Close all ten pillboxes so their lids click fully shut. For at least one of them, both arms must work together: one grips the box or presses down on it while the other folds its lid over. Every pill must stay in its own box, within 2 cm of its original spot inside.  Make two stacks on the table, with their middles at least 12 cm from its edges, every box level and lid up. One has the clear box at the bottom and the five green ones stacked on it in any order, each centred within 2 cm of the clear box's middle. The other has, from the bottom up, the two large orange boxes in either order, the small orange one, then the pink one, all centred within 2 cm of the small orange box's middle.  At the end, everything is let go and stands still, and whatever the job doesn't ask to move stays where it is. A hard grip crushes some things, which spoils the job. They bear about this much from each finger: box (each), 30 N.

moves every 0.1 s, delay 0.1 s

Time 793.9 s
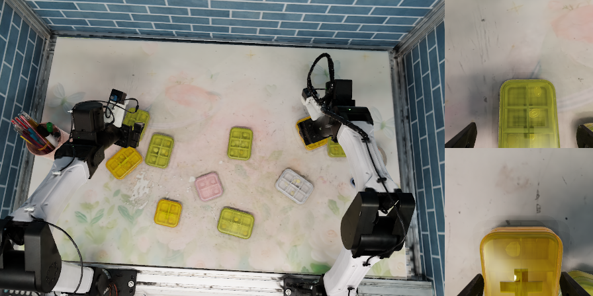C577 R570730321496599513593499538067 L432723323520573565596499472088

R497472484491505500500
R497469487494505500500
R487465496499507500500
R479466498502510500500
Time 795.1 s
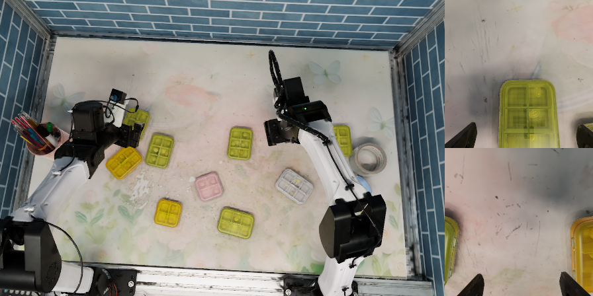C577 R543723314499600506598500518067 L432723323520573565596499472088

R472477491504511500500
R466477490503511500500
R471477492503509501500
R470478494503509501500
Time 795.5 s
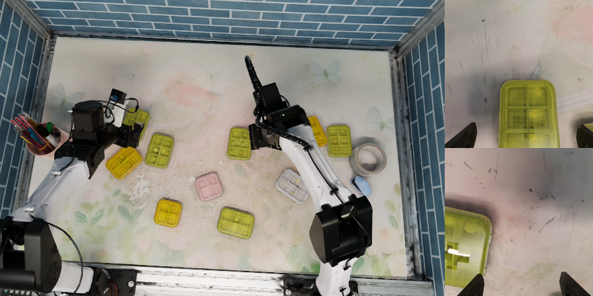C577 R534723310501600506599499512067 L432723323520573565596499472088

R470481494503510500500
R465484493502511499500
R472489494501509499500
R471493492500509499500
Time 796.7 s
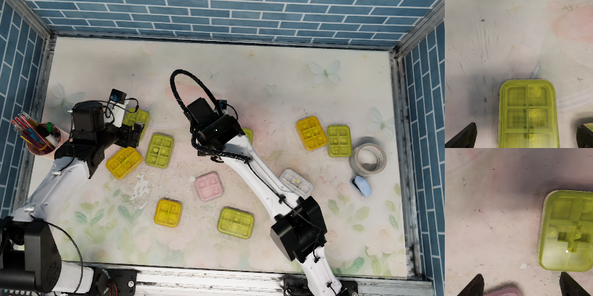C577 R500722304501600508600499496067 L432723323520573565596499472088

R489495499502504499500
R493495501502503499500
R494496502
R494497500502500499500
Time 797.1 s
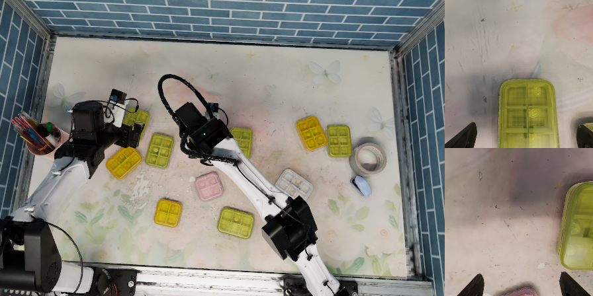C577 R495724303502600509600499494067 L432723323520573565596499472088

R494497500
R493495500
R492496502
R493495502502500500500
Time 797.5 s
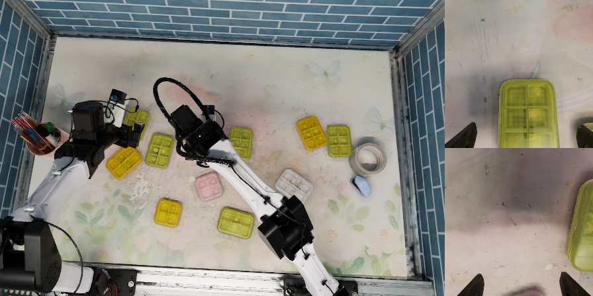C577 R493726302502600508600498495067 L432723323520573565596499472088

R496494502
R499492502
R500491503
R500490503
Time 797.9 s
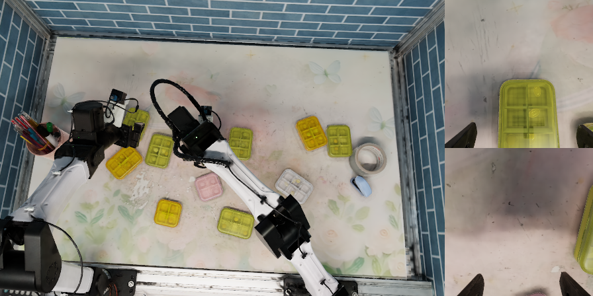C577 R492727302502600508600498496067 L432723323520573565596499472088

R500490503
R500491503
R501493502
R502496500
R502498499
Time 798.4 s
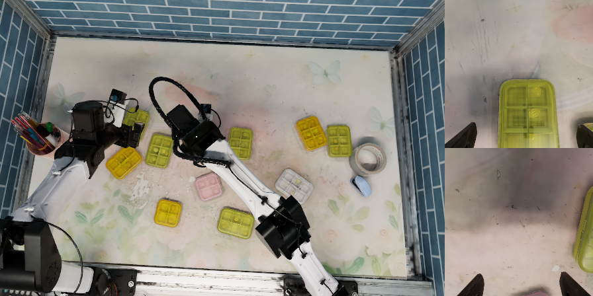C577 R491725303501600510600499495067 L432723323520573565596499472088

hold
hold
R499498500
R499498500
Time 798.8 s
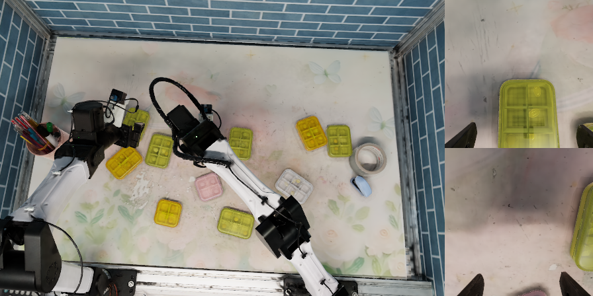C577 R492725303503600509600498495067 L432723323520573565596499472088

R499498500
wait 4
R506490502500500501522
R513482504500499500522
R526479510501500501512
R535476517503501503500
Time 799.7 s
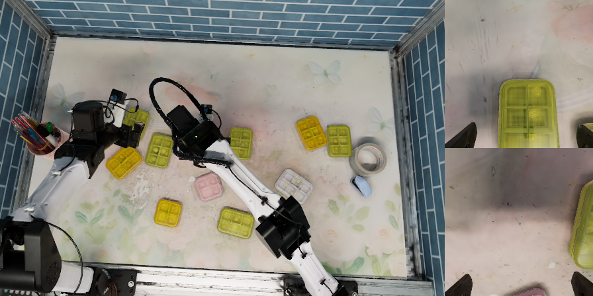C577 R492724303503600509600497495088 L432723323520573565596499472088

R536478517504501503500
R536483518504501504500
R530489515504500504500
R526495512503500503500
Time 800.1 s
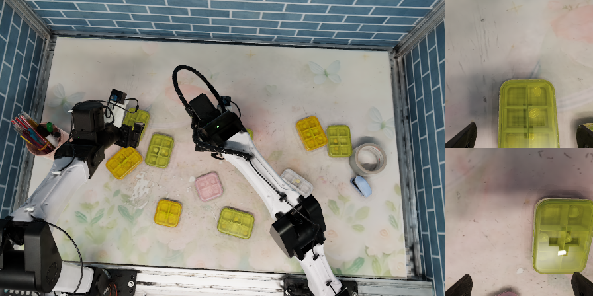C577 R505721307504599510600497491088 L432723323520573565596499472088

R518496509503499503500
R515496507502499503500
R514495505502500503500
R514494503501500503500
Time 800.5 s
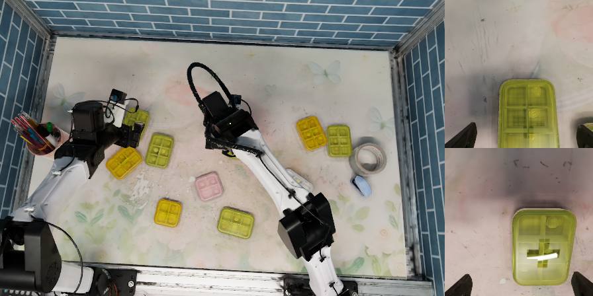C577 R511723309504599510599497490088 L432723323520573565596499472088

R513493502
R511493502501500503500
R510493501501500502500
R510494501
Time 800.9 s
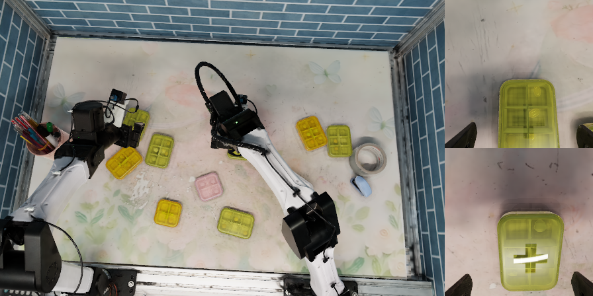C577 R514724309505599509599496488088 L432723323520573565596499472088

R511494500500500502500
R510493501
R507491502
R504491501501500503500
